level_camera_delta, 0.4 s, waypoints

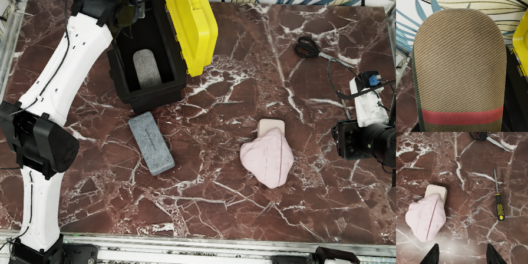R 289 649 236, -6 86 50, 99 0 12, 51. L -189 661 570, -26 63 73, 96 21 16, 57. Camera 891, -1 94 34, 100 1 0

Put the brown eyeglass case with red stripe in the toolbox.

R500500500501501499501 L510541548512490476489
